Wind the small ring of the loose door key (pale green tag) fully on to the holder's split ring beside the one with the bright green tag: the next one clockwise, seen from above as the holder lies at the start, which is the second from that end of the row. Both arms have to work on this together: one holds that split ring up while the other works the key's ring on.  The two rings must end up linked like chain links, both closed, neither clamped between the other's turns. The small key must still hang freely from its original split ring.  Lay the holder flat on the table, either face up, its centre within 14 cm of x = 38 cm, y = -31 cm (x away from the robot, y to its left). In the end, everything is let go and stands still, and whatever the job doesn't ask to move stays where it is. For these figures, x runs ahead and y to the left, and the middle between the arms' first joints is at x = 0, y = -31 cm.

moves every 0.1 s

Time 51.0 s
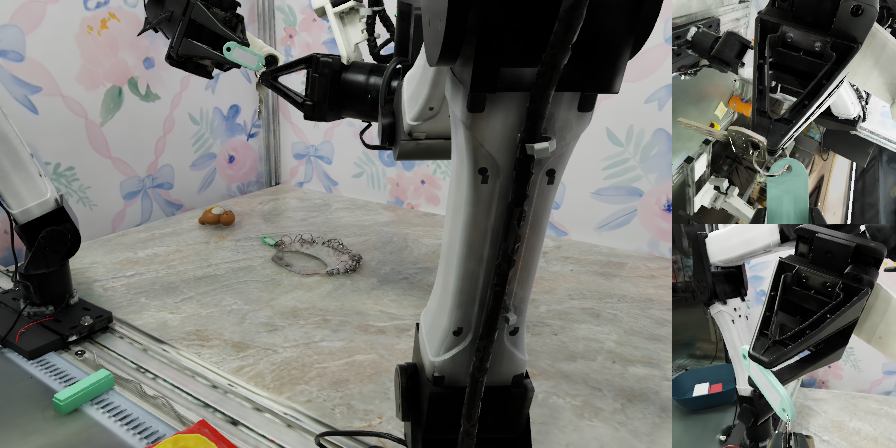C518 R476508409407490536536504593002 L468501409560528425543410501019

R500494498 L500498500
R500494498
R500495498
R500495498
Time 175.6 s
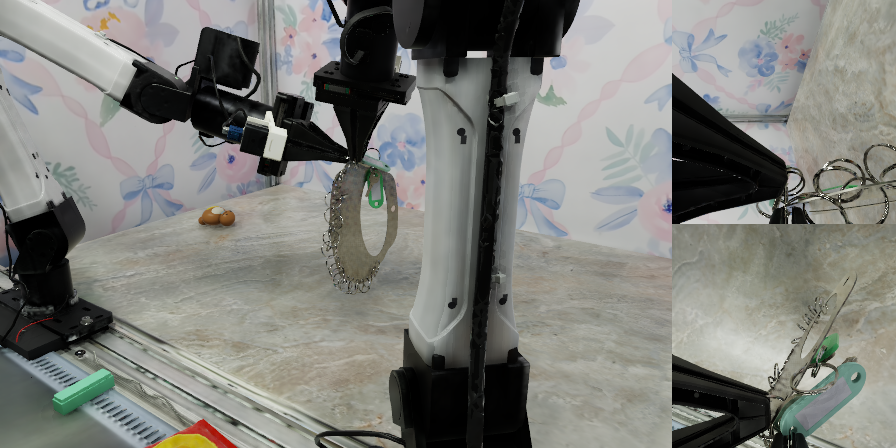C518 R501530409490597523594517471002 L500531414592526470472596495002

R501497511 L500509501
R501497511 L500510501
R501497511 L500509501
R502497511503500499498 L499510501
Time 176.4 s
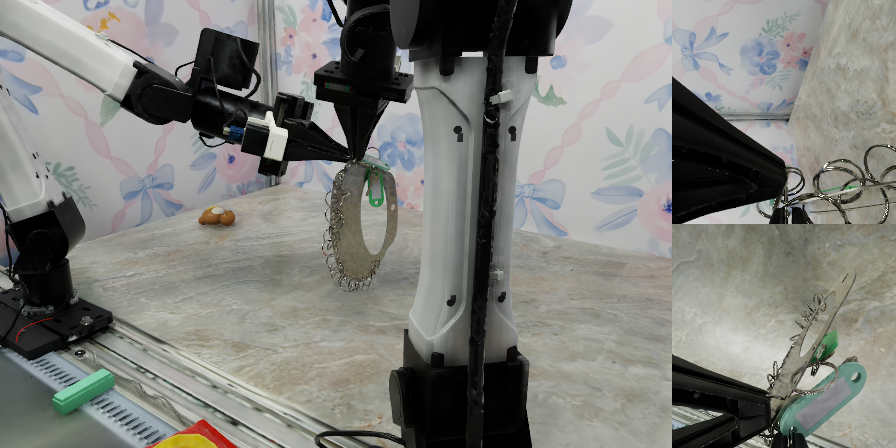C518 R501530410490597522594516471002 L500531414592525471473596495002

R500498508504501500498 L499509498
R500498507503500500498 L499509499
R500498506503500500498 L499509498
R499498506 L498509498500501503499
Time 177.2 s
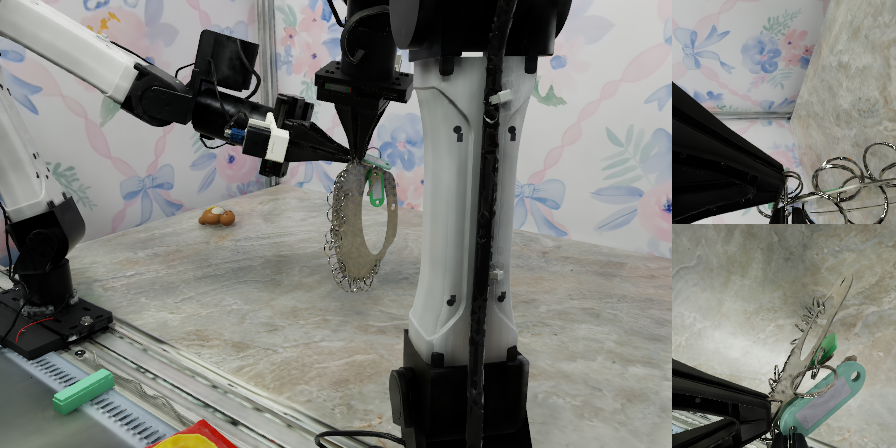C518 R501530411491597523594515471002 L500531415593524472473596496002

R499498503 L498507498499501503499
R499498503 L498507499499501503499
R499498502 L498507498499501503499
R499498502 L498507498499501503499
R499498502 L498507498499501503499
R499498502 L498507498499501503499
R499498502 L498506498499501503499
R499498502 L498506498499501503499
R500498502 L498506498499501503499
R500498502 L499506499
R500498501 L499506499
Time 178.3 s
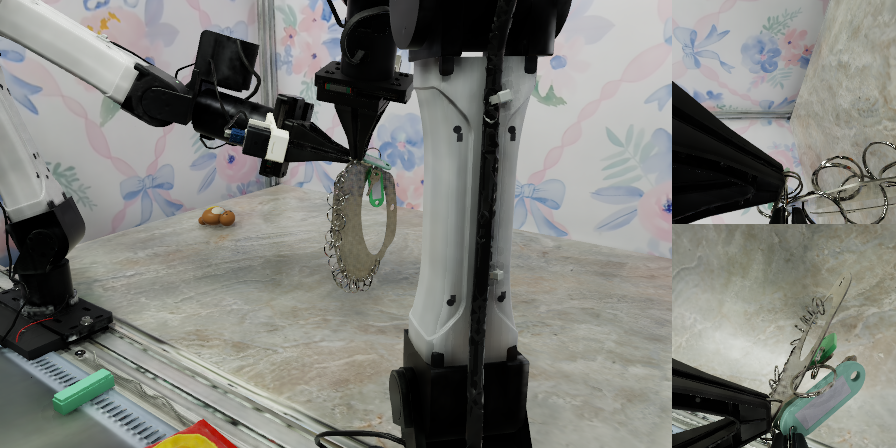C518 R501530411491597523594515471002 L500532415593524472473596495002

R500498501 L499506499
R500498501 L499506498
R500498501 L499506498
R500498501 L499506499
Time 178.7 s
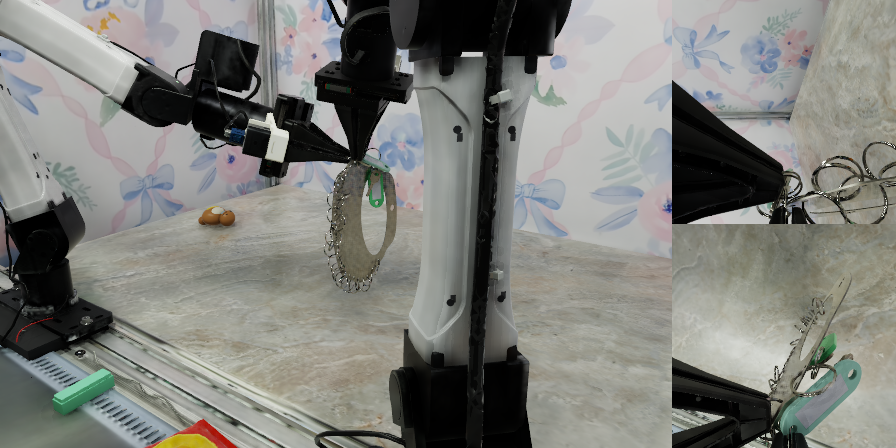C518 R501530411491597523595515471002 L500532415593524472473596495002

R500498501 L499505499
R500498501 L499505499
R500498501 L499505498
R500498501 L499505499
R500498501 L499505499
R500498501501500500514 L499505499
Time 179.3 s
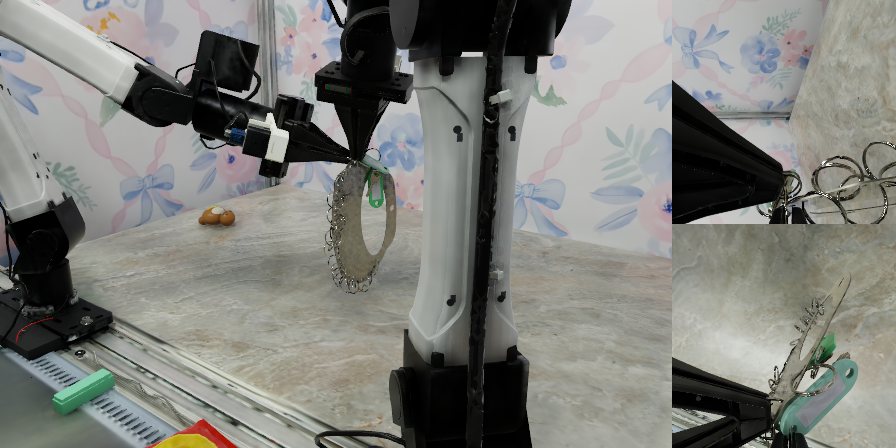C518 R501530411491597523594516471003 L500532415593525471473596495002

R500498501501500500509 L499505499
R500499501501500500506 L499503499
R501501493 L503486504502498494499
R501502490495500499500 L506475506502497489499
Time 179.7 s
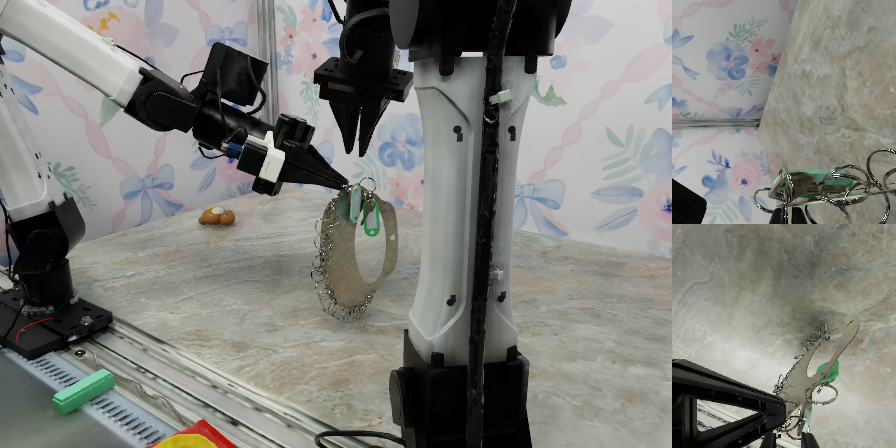C518 R501529414490595528594518472011 L498540413588535468462592494002

R501502489495500499500 L506474506502497489499
R501502490496500499500 L506474506502497489499
R501502492496500500500 L505477505502497490499
R501501495 L505482505502497492499
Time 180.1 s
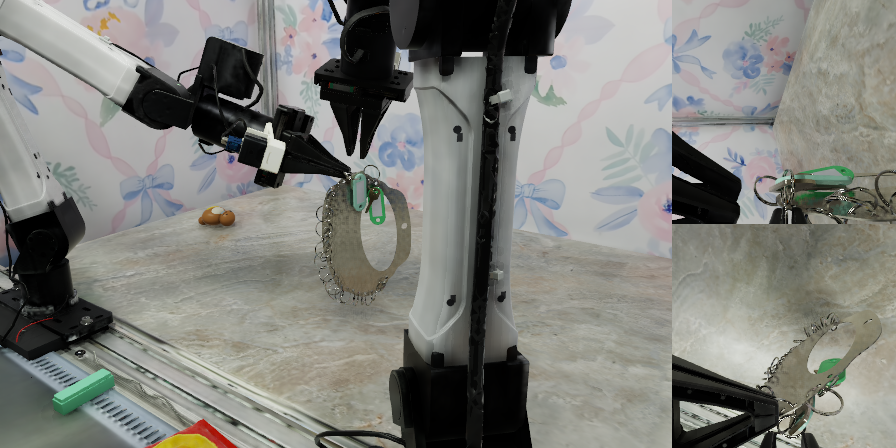C518 R501530412491596525594516472011 L499535414591529469468595495002

R500498496 L504489504501498495499
R500495498 L502496502
R501494499
R501494499
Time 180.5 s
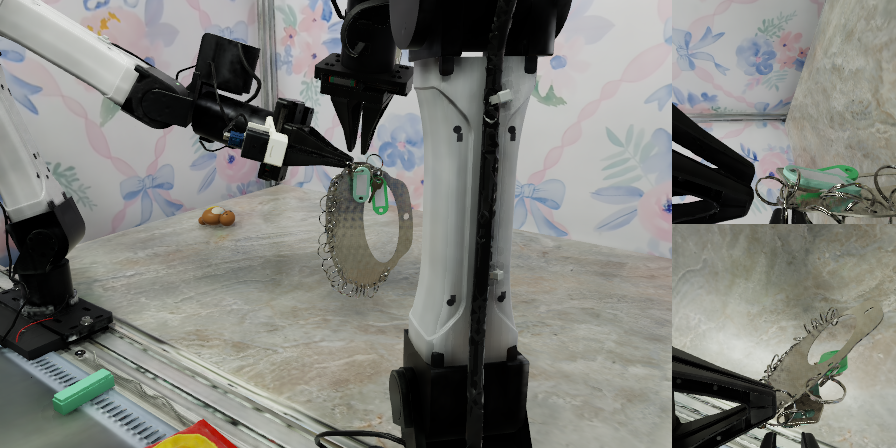C518 R501528411491597525594516471011 L500533414592526471472596495002

R501497499
hold
hold
R500502502
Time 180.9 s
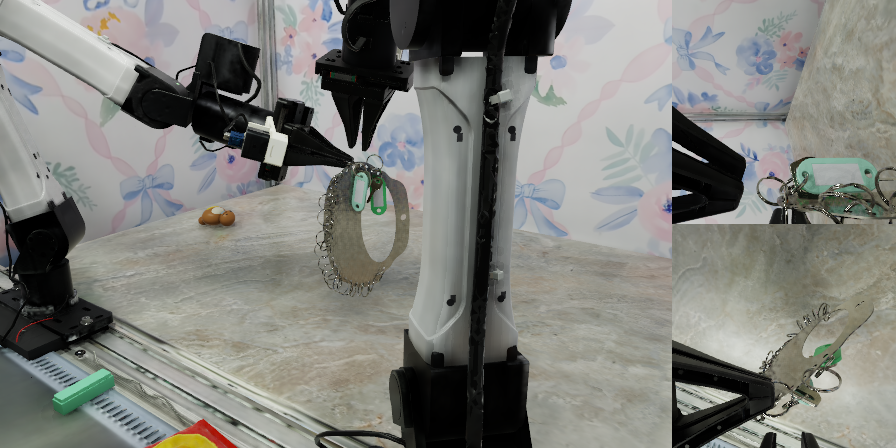C518 R501527410491597524594516471011 L500533415592526471472596495002

R500502502
R499502502
R499502502
R499502502
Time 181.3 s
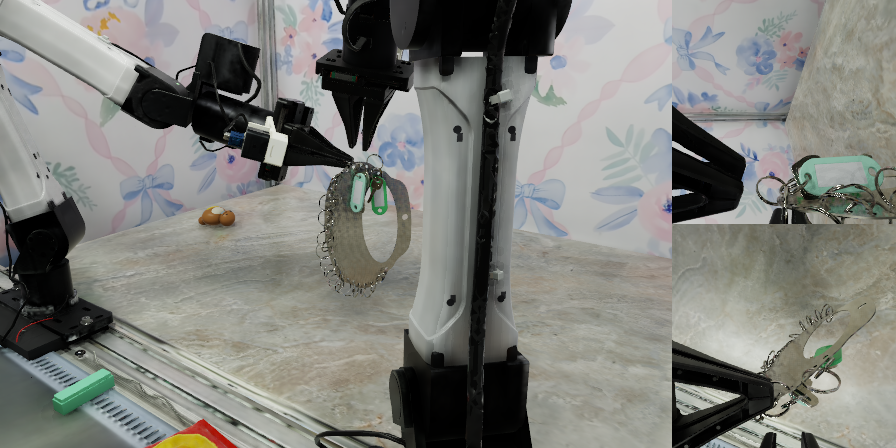C518 R501527410491597524594516471011 L500533415592526471472596495002

R499502502
R499502502
R499501502
hold
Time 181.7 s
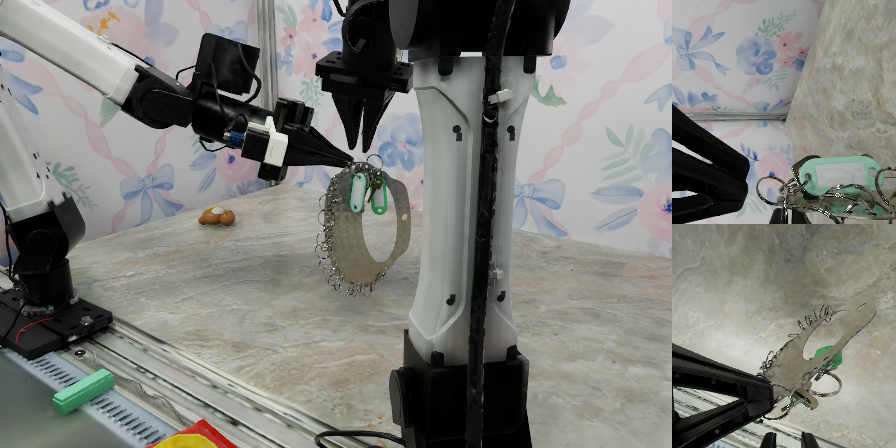C518 R501528411491597524594516471011 L500533415592526471472596495002

hold
hold
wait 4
R501488498508502497500
R502477495515503494500
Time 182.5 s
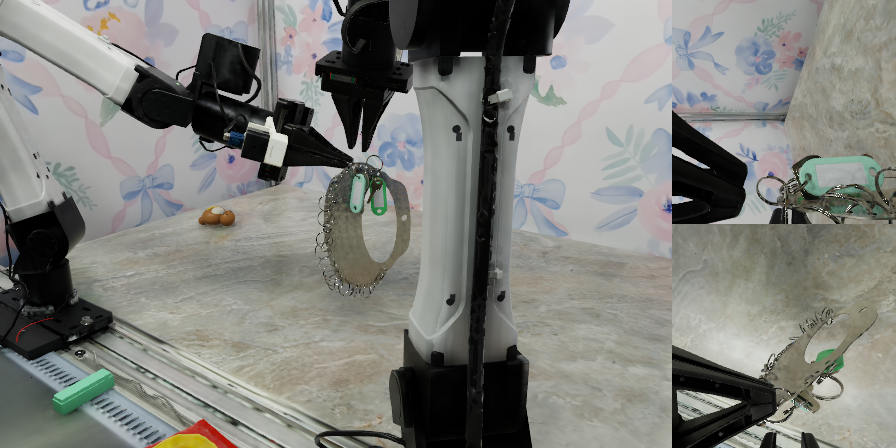C518 R501527411491596526595516472011 L500533414592526471471596495002

R509466487521503494500
R516459478525503494500
R517468483519503495500
R523478482517500492500
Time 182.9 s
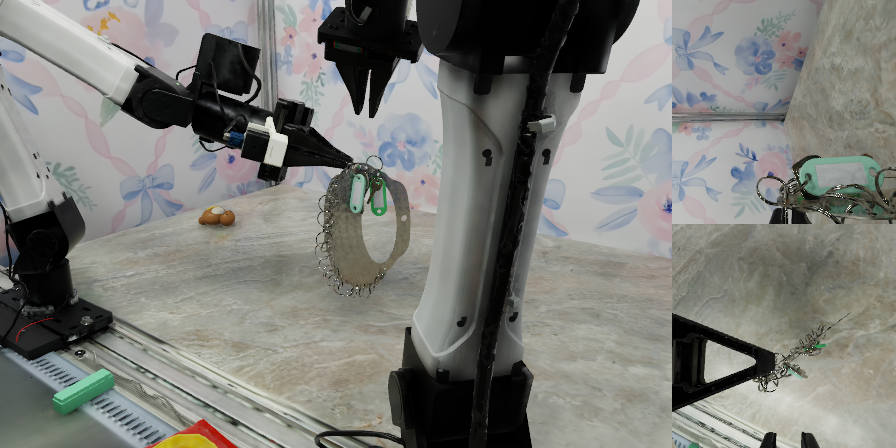C518 R503516405494588546595520475011 L500533414592526471471596495002

R528486483515497489500
R526493484511496489500
R531491482512494486500 L506499505495497503499
R534493481513492483500 L513497509489493505499
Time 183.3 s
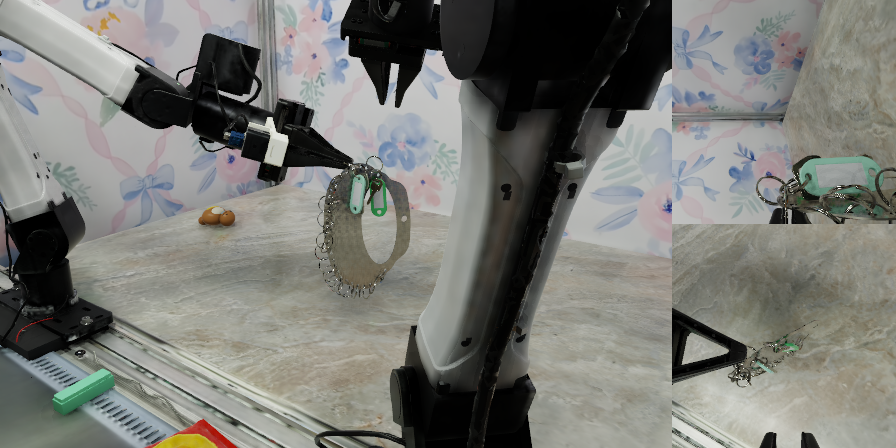C518 R511513399499583556597514481011 L500534415592527471470595492002

R529500485509494485500 L513496509490493504499
R531505489507494484500 L515493511489492503499
R533511496505494483500 L514493513488491503499
R535518497503494483500 L516492514487490503499
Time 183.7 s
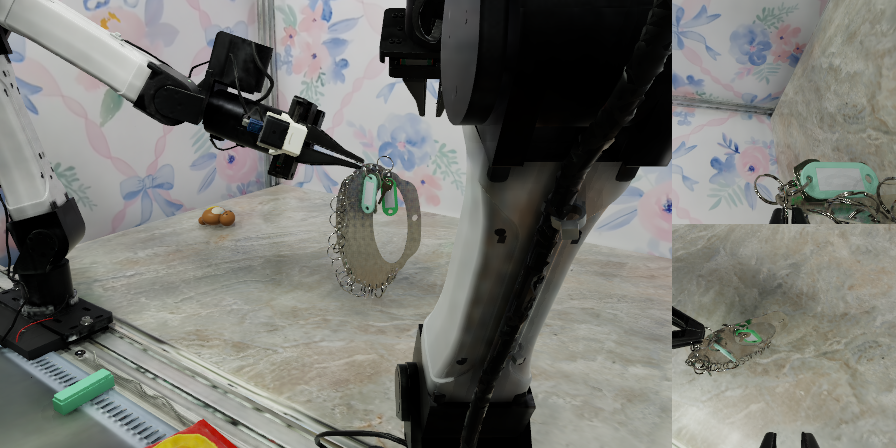C518 R522517395508580560599501486011 L504534416592528473466592480002

R535521497504492487500 L516492515487490504499
R532520498507489491500 L516493516487490504499
R529521498508487494500 L516493516487489503499
R524516500513483498500 L518494518485488504499
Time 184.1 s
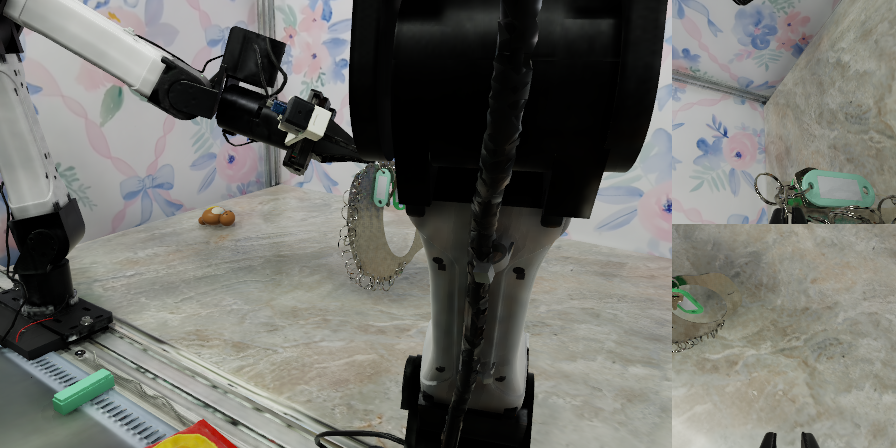C518 R535526392512579560599494488011 L508533420593529477464587465002

R521511503519481502500 L520495520482487504499
R517501503525481503500 L522494522481485504499
R510491504528480503500 L522493523480485504499
R505479504531480501500 L522493523480485504499
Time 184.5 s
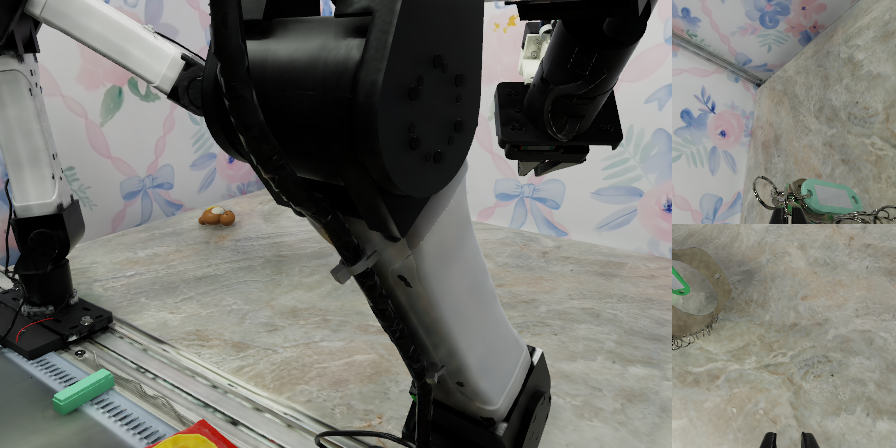C518 R546530389504567574600501493011 L514533424594531483465576445002

R504473502532482500500 L522494524479484504499
R497478503525485499500 L521495524479484503499
R489484504517487499500 L520497523479484503499
R484489505510489499500 L520498524479484503499
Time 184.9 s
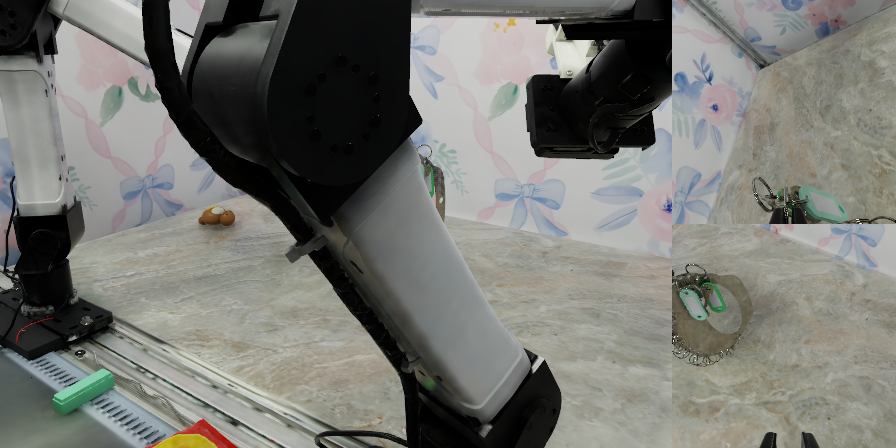C518 R549525390497551586600502502011 L520533430594532490471561427002

R487494503506493499500 L520497524479484502499
R490497501504495500500 L520497525479484502499
R492498500503496500500 L520497525479484501499
R493500500502497500500 L520498526480483501499
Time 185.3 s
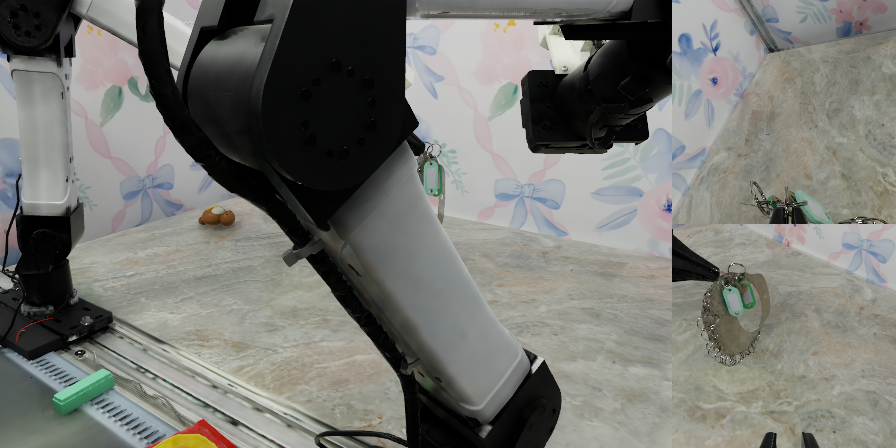C518 R547524390493547588600501507011 L526533436594534496481544412002

R496501500 L519499526480483501499
R498502500 L519500526480483500499
L518500526480483500499
L513499520486488499499
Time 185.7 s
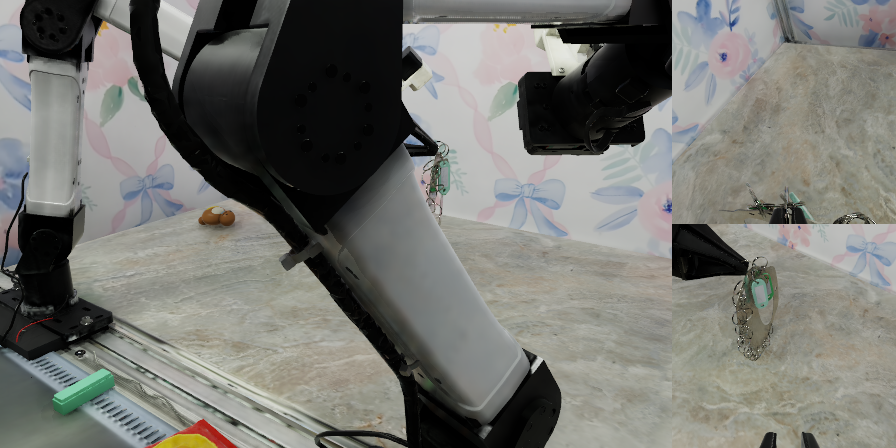C518 R547524390492547588600501508011 L530534441594535502492527404002

L512498519487488499499
L511498519488489499499
L513497519488489498499
L509498516492491499499
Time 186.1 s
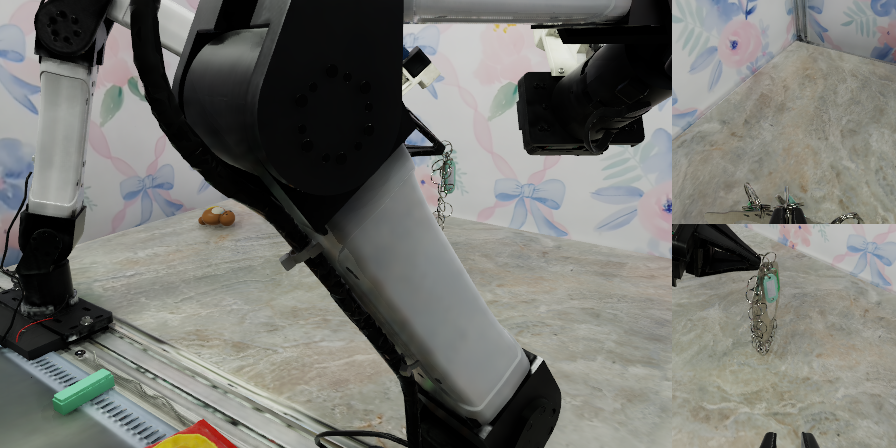C518 R547524390492547588600501508011 L534535445593536506502512401002

L507499514493492499499
L507498514494493499499
L509497515494492498499
L509498516494492498499
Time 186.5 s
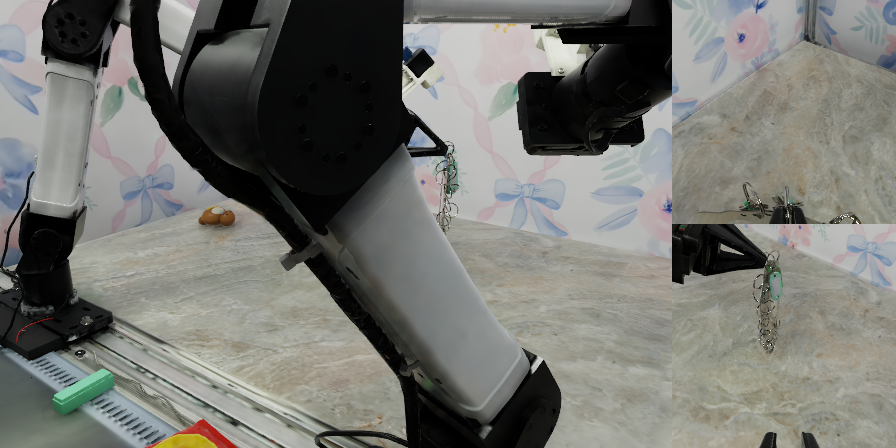C518 R547524390492547588600501508011 L535536447593536508507504400002

L509499516494492498499
L508498514496493499499
L506496512498495499499
L504495509500496498499
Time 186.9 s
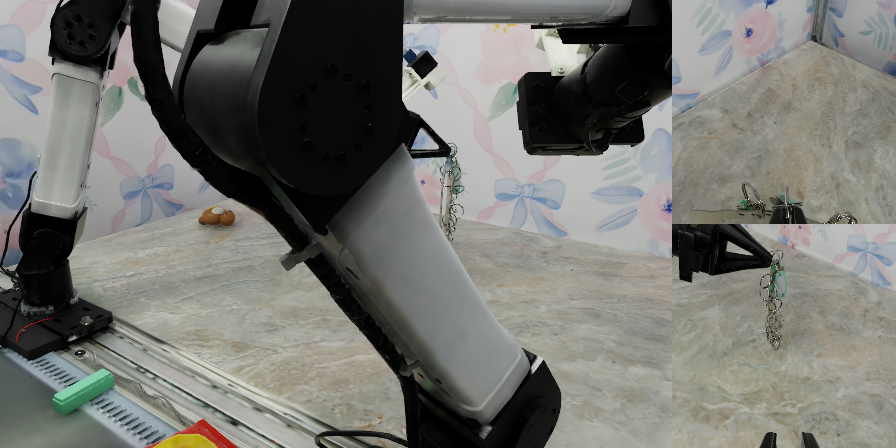C518 R547524390492547588600501508011 L536536448592537510512499401002

L503495508501497498499
L503496508501497499499
L503496508502498499499
L503496507502498499499
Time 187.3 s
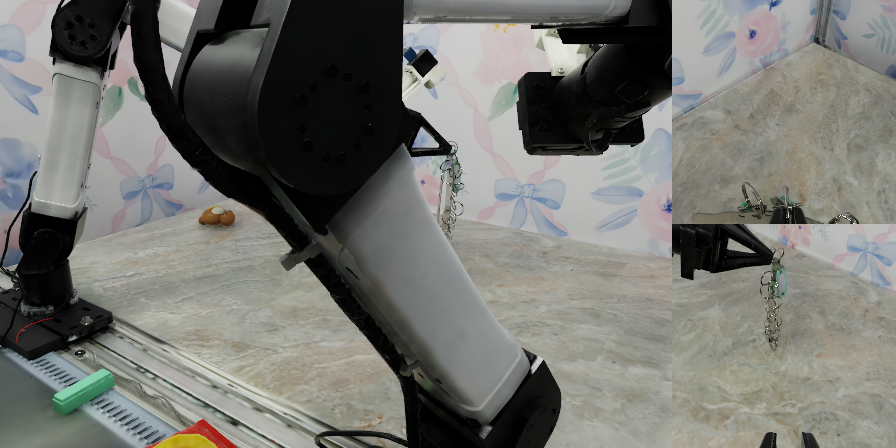C518 R547524390492547588600501508011 L537536449592537512513498401002

L502497505
L501499503
hold
hold
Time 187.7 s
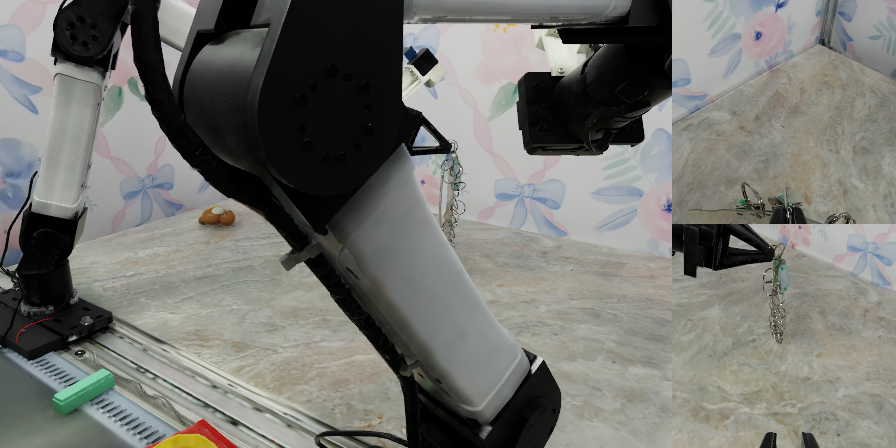C518 R547524390492547588600501508011 L537536451592536513515499401002

hold
hold
hold
hold
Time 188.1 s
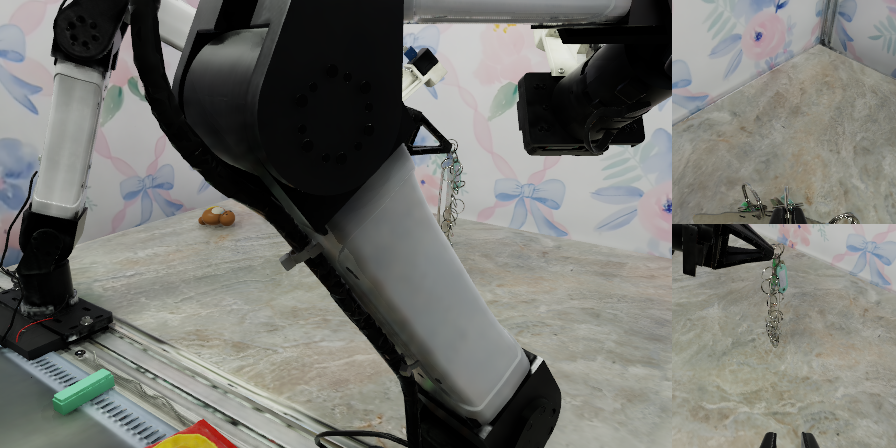C518 R547524390492547588600501508011 L537536451592536513514499401002

hold
hold
hold
hold
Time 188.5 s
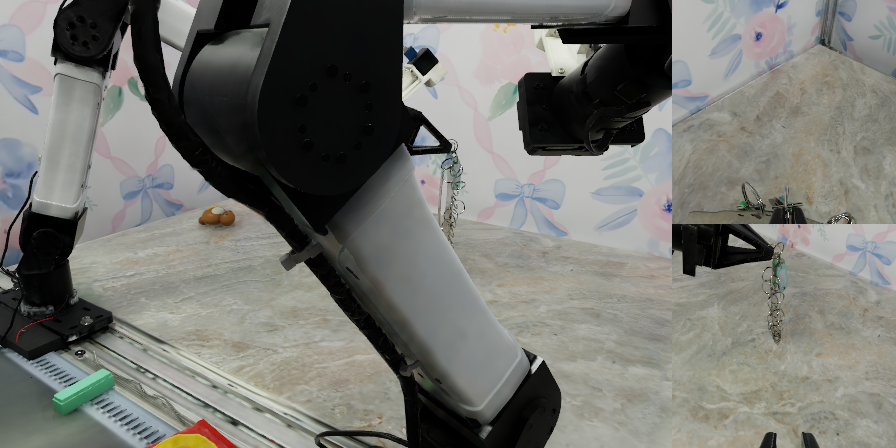C518 R547524390493547588600501508011 L537536451592536513514500401002

hold
hold
hold
hold
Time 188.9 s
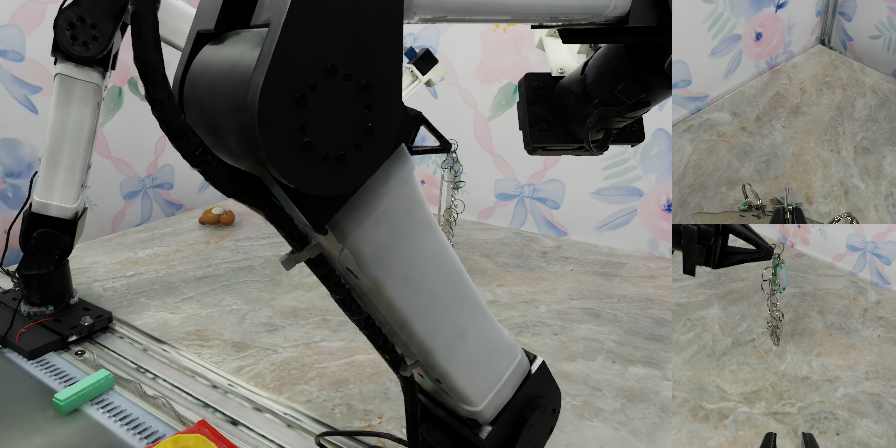C518 R547524390493547588600501508011 L537536451592536513514500401002

hold
hold
hold
hold
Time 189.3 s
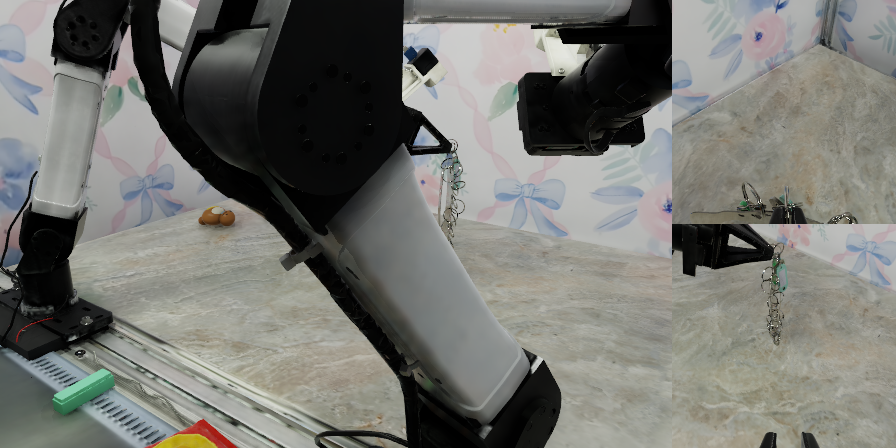C518 R547524390493547588600501508011 L537536451592536513514500401002

hold
hold
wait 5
L500507499
L499514499
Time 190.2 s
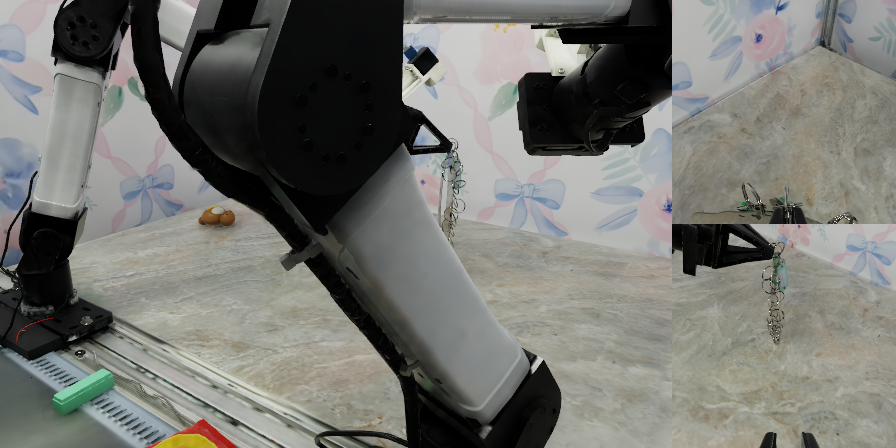C518 R547524390493547588600501508011 L537535451593535513514500401002

L497522499499500502499
L493531498499500504499
L487535497498500508499
L483534497498500510499
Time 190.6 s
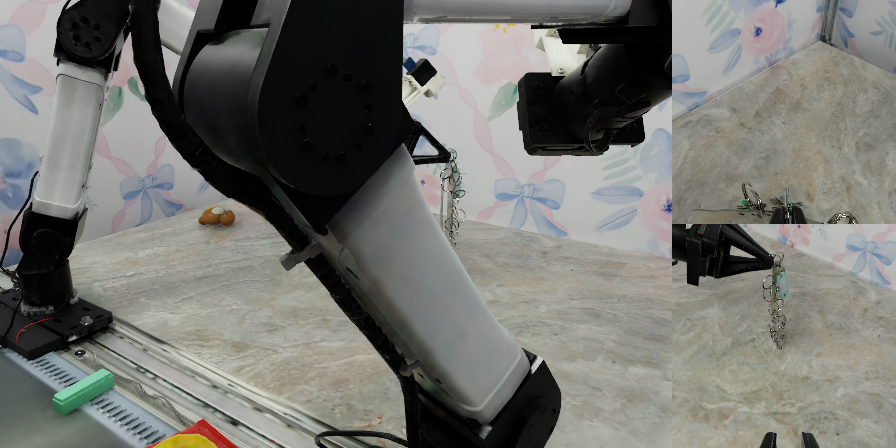C518 R547524390493547588600501508011 L537540451592536513514499401002

L477527496498500511499
L471522496498500512499
L462519494498500514499
L456513493498500515499
